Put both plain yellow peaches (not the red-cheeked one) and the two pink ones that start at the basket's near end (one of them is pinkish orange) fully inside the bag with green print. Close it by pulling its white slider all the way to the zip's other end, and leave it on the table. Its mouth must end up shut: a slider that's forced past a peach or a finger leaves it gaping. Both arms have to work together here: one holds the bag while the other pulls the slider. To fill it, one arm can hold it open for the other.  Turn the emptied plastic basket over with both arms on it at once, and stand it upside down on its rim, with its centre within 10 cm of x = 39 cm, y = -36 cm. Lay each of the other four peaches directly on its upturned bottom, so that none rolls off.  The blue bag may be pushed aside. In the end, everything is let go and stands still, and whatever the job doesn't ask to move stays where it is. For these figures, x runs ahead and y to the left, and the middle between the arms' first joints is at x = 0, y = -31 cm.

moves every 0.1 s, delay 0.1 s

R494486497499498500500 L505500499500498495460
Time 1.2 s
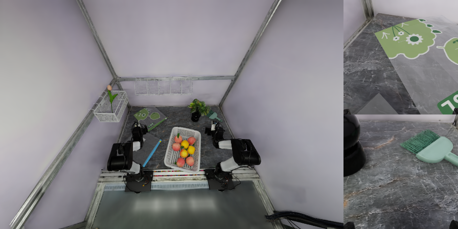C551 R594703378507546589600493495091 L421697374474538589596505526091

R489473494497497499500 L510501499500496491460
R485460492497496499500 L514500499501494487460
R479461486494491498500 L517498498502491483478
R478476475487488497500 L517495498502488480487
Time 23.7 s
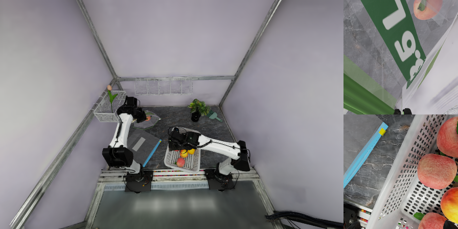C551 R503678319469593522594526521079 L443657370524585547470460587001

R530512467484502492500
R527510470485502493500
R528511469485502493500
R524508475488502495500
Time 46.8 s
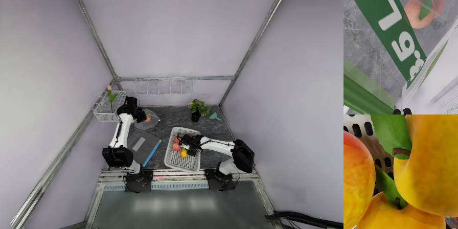C551 R540710324508599514535484592068 L443657370524585547469460587001

R498422494
R502423491501501501490
R505427487
R498440495500502504490
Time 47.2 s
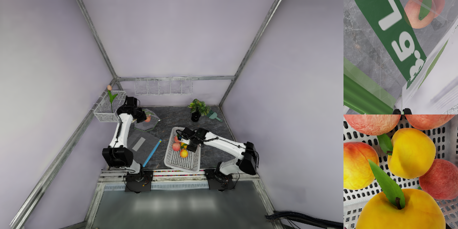C551 R536688325502598518536483592068 L443657370524585547469460587001

R490449505502502510490
R482466513503502515490
R475475519504502518490
R469478524506502521490
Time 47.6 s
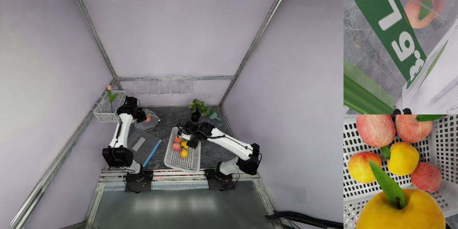C551 R532674327493598520538484591068 L443657370524585547469460587001

R462476528508501524490
R457473531509501526490
R455470533510501527490
R454469534511500528490
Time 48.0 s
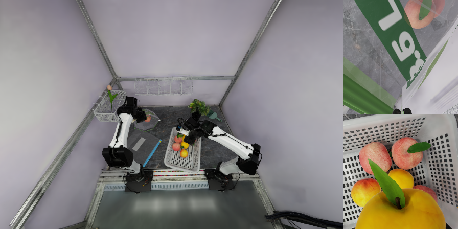C551 R523670335474593525544488589068 L443657370524585547469460587001

R454467534511501529490
R454466535511501530490
R455468534510501529490
R455470534510501529490
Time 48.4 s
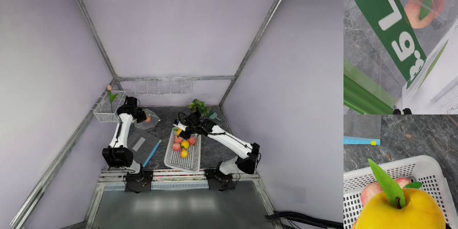C551 R513664343455584532546491588068 L443657370524585547469460587001

R456470533509502529490
R455468532510502530490
R454465531510502531490
R452465526511502532490
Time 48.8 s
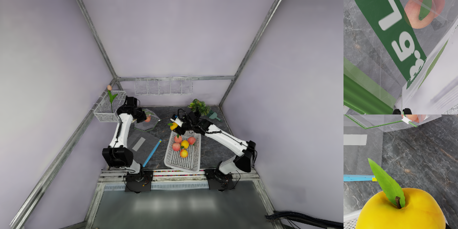C551 R501660352437567538549497587068 L443657370524585547469460587001

R450464522511502533490
R448465513511502533490
R445463507512502533490
R444462500512501532490
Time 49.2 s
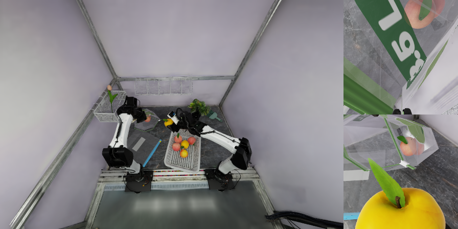C551 R488658357424548544551503586068 L443657370524585547469460587001

R446461500512502531490
R452463504510504526490
R455466507508504522490
R460467510506504517490
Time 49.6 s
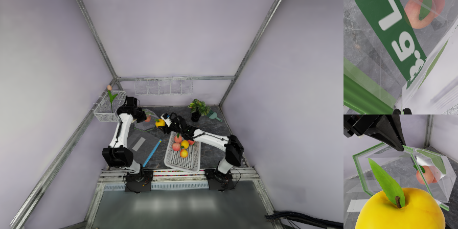C551 R474657355417533544549506587068 L443657370524585547469460587001

R462463511506504514490
R465464511505505512490
R467470510503505511490
R470484511500506509490
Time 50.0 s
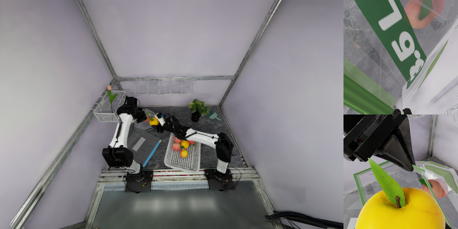C551 R461654358415526547550507586068 L443657370524585547469460587001

R474496513497508507490
R477503514495510506490
R479505514494511505490
R482507514491513505490
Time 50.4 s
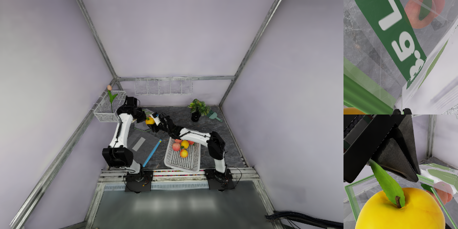C551 R453660362418528551555512583068 L443657370524585547469460587001

R486508514488515505490
R491502510491513505490
R494503509490514504490
R494503508491514504490
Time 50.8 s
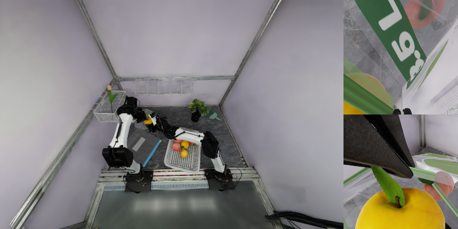C551 R450666365424534555563518576068 L443657370524585547469460587001

R493502508491514504490
R494501506493511504490
R496502505493510503490
R496500504494509504490
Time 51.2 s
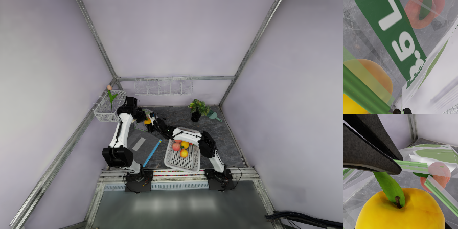C551 R449670367430540560571524566068 L443657370524585547469460587001

R495498504495509504490
R495498503495509504490
R495499503495509503490
R495500503495509503490
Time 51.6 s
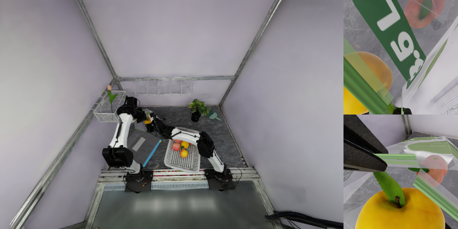C551 R449673368434544561575528560068 L443657370524585547469460587001

R496498503497507503490
R496496502498506503490
R497493501500504504490
R496490501501504504490
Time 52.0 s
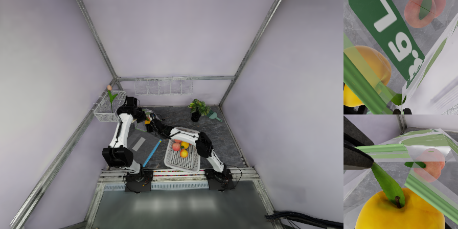C551 R449675368437547562577530556068 L443657370524585547469460587001

R496489501501503504490
R496489501501503504490
R496490501501503504490
R498493500501502503490
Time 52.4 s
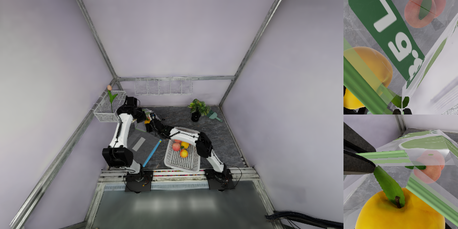C551 R448673368437545563578531555068 L443657370524585547469460587001

R498497500
R499498501
R499498501
R499498501
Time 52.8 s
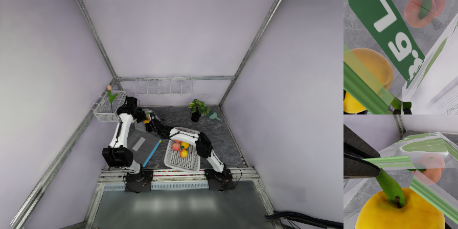C551 R448673368438545564578532554068 L443657370524585547469460587001

R499498501
hold
hold
hold
